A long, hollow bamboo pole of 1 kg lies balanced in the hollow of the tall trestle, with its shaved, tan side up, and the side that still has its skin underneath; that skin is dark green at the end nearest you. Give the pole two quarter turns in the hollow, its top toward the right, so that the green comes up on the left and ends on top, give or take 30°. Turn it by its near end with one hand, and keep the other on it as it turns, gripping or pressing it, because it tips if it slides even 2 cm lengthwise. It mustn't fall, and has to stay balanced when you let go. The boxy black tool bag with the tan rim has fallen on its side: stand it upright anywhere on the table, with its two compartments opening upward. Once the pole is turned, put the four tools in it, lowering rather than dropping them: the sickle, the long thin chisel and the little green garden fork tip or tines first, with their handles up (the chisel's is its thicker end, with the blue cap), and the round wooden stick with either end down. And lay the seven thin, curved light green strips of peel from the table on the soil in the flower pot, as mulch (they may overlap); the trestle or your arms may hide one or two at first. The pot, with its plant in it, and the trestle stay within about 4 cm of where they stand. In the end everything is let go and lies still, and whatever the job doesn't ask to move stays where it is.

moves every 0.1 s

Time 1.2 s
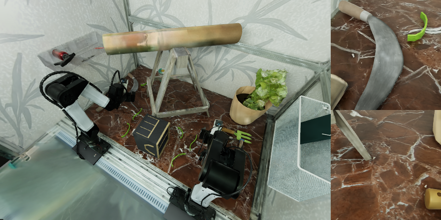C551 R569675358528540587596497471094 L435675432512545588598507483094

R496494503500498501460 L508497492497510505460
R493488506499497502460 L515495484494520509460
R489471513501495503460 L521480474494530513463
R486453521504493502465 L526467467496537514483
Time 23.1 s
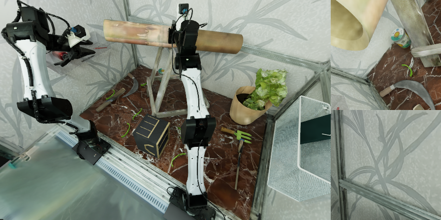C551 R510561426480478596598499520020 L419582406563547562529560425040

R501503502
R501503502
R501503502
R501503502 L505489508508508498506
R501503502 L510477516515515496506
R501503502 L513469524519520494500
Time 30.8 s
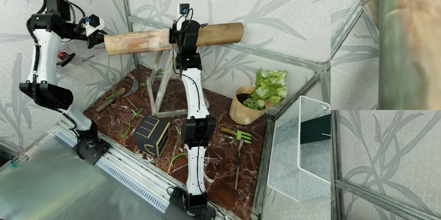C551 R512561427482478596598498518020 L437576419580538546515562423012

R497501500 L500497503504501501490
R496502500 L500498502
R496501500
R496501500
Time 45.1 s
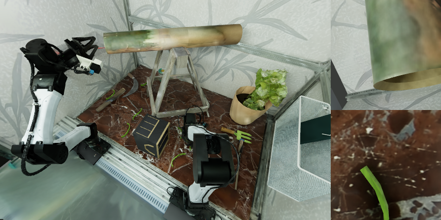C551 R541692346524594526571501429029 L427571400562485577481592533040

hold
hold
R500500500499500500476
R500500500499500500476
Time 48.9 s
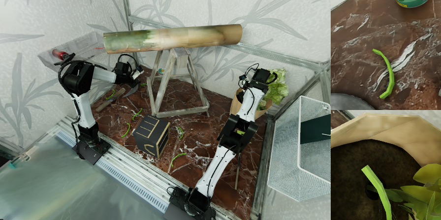C551 R621650397543575550585448506003 L451673460542565563564528429030

R499513509499498503500 L507538525467502493500
R501511510 L504535518468502495500
R500505509 L501530507469501497500
R498500507503499501500 L500526501469501498500
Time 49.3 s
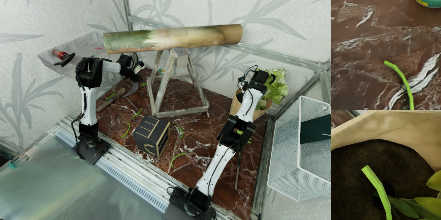C551 R622654399541577548586449508003 L452679472545575549566509425030

R497498506503499501500 L497521490466499500500
R497498506503499501500 L495518482463499502500
R497498506503499501500 L495509468462498508500
R497498506503499501500 L495501456462499512500
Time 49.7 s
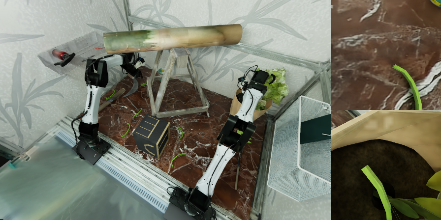C551 R622654399541577549586449508002 L451678477543585529569489428030

R498498505 L502494459473501511500
R499498504 L507489470485502510500
R500498503 L508499474489503508500
R501498502 L505508480491503506500
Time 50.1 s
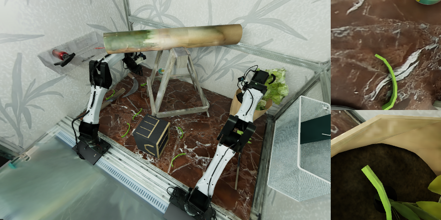C551 R621654399540577550586450508002 L454670473539590520569486429030

R501498501 L499516483491502505500
R501498501 L497518485492501504500
L497515489493501503500
R501498500 L497514490494501503500
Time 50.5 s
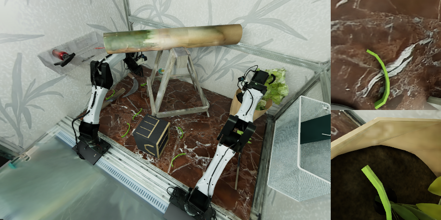C551 R622654400539577550587451507002 L454672471537591516569485429030

R501498500 L498513491495501502500
R501498500 L499508494497501501500
R501498500 L500503496
R501498500
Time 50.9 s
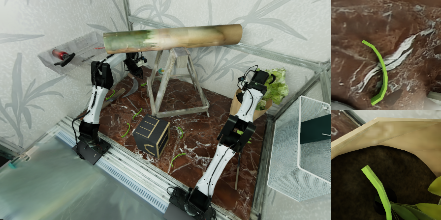C551 R622654400540577551587451507002 L453675469536593513569483430030

R501498500
R501498499
R501498500 L501498500
R501498500 L501497501
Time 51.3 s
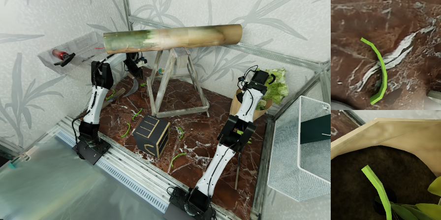C551 R622654400540577551587451507002 L453676469535593512569483430030

R501498500 L501497501
R501498500 L501497501
L501497501
L501497501
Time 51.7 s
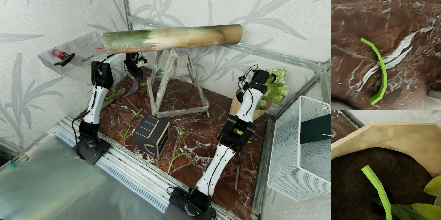C551 R622653400540576551586450507002 L453676469535593512569483429030

R500502499 L501497501
R500503499 L501497501
R499503499 L501497501
R500503499499500500520 L507505508503494499500
R500503499499500500520 L513512516505487498500
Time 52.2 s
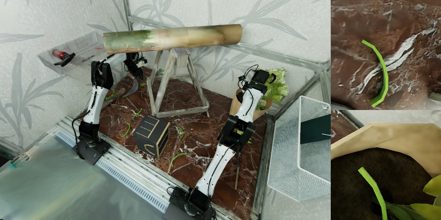C551 R622653400540576551586450507016 L453677469536593513570483431030

R500502499499500500513 L515523515504487498500
R500502500 L517525513504489499500
R500491500502500498500 L515524511503494499500
R500480500505500496500 L511526509502496500500
